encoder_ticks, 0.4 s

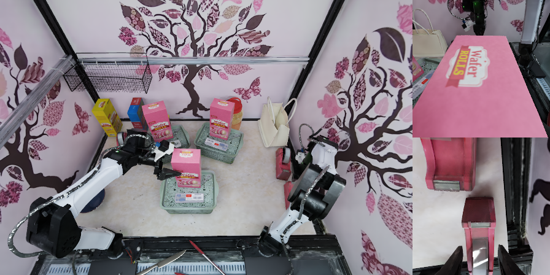R joints -35 101 81 -72 2 -24, 253 -488 115, -5 0 -100, -19 -98 1, 41. L joints -22 81 62 -25 63 42, 260 45 263, -1 -95 -32, -100 1 -2, 91. Camera -128 -59 891, 64 -1 -77, -1 -100 0
1649,3203,2968,1228,2073,1773,41,1797,2966,2749,1761,2770,2521,91

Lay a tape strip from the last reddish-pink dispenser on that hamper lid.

1648,3207,2915,1300,2074,1772,42,1798,2971,2747,1752,2766,2519,92
